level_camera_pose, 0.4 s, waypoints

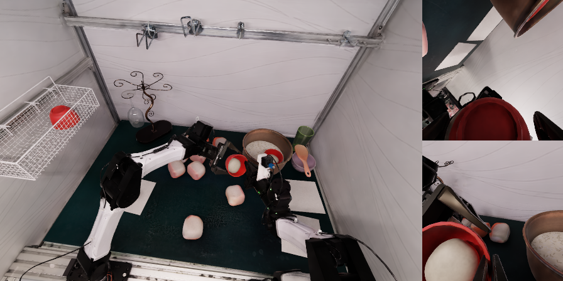R 165 599 452, -38 1 93, 92 13 37, 7. L 117 617 469, 92 33 -22, 39 -64 66, 90. Camera 804, 3 72 69, 100 -4 0
R541650363462501593592513537007 L529654367592533478539436566090

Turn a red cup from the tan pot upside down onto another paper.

R541650363462501593592513537000 L529654367592534478539436566071
